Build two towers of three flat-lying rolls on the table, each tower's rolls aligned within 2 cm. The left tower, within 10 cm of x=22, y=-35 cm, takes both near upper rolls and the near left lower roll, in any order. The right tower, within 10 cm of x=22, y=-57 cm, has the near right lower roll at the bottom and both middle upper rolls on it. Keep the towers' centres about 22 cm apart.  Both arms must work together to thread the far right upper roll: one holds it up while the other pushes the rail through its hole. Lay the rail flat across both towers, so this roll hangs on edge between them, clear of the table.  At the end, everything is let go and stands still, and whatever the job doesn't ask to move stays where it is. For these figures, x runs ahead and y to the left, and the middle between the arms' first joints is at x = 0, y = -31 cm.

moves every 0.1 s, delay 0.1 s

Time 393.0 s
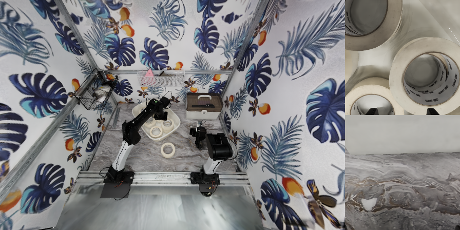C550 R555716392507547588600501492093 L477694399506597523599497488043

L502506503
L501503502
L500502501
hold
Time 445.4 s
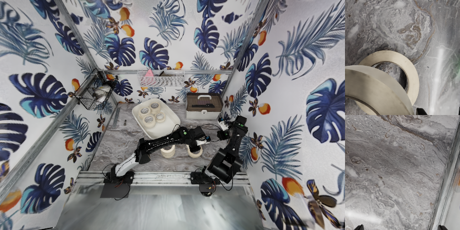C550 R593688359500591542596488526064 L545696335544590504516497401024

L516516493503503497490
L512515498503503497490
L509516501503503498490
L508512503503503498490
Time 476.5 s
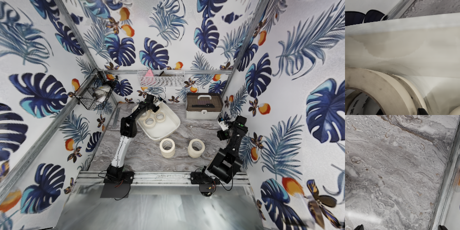C550 R593688359500591542596488526065 L461712452531575558567525430026

R477496502497496504505 L508453487502503499490
R463493503496495507500 L508439485504505498490
R461490503496495507500 L505432490508505497490
R461487502496496508500 L501421489512508496490
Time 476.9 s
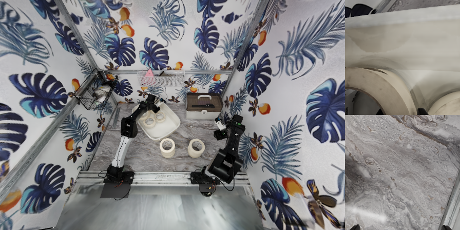C550 R586688360494592538594493532071 L463711447530580553565523428026

R475489501497499506500 L501427494513507496490
R470488501497498507500 L501423493516510495490
R464488501496498508500 L502420494518512494490
R467489502497497508500 L502429495517511494490
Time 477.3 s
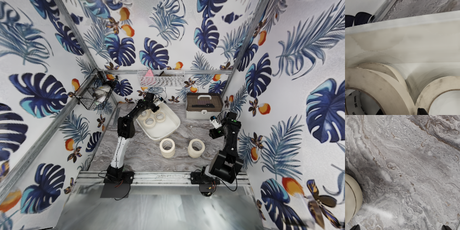C550 R576686360488593534593498536071 L463703441533579551561524424026

R464489502496497509500 L502430491519512493490
R462490502495497510500 L499434486521513493490
R454489503494496511500 L497437478522514493490
R464492503495497510500 L499436490522512493490
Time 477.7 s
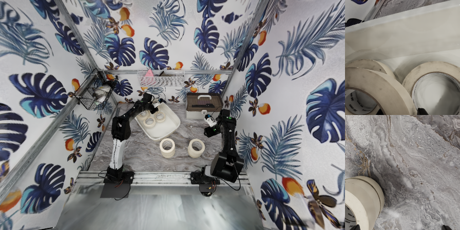C550 R565683361481593530591505542071 L462699432539578550553525419026

R464493502494498510500 L501437490525512492490
R462492502493498510500 L502442486526513492490
R454490504493496511500 L500452473524515492490
R463491503495497509500 L502448485523512492490
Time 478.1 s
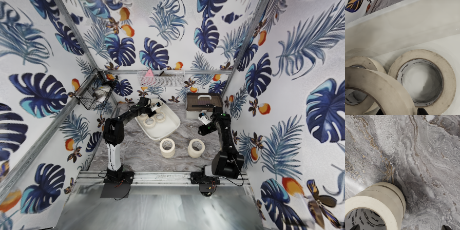C550 R553681362473593524587514547071 L460697422545573551545531416026

R464492502494498510500 L502445488525513491490
R461491502493498510500 L502446485526513491490
R453490503493496511500 L500451474525515492490
R463492502494497509500 L502450483522512493490
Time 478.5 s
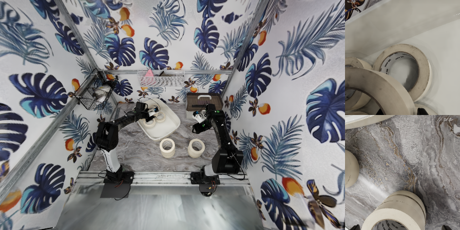C550 R542678363465592518584522550071 L459697411552568551537536414026

R464492501494497510500 L504449484524513492490
R461490502493497510500 L503451481524514492490
R453489504492495511500 L501457471524516493490
R462491503493496509500 L502456481522513493490
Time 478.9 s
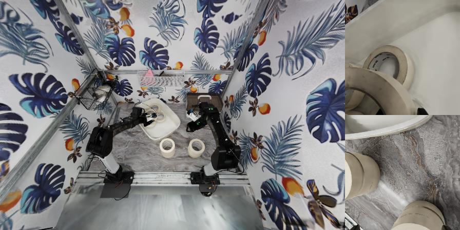C550 R528676364456589511578532554071 L458697398560562550528543414026

R463492502493497509500 L503455482523513493490
R461491501493497510500 L503457478523514492490
R452489501492495511500 L500461469523516493490
R462491501493496509500 L502460479521513493490
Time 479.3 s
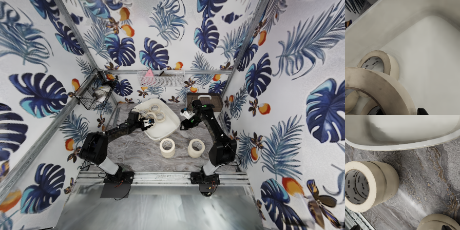C550 R519674365451587505574538556071 L457696389566557549521549415026

R462491502493497509500 L503460479522514493490
R460491501493496510500 L503462476522515493490
R452489502492495511500 L501466466522516493490
R462492501493496509500 L502465476520514494490
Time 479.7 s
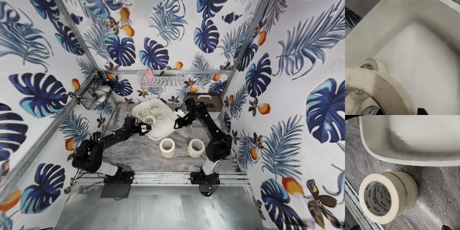C550 R507672366444583499568546557071 L456696379572552546513555418026

R462491501493496509500 L503465476521514493490
R460490501492495510500 L502467473521515493490
R452488502492494511500 L500472464521516494490
R462492500492495509500 L502470473519514494490
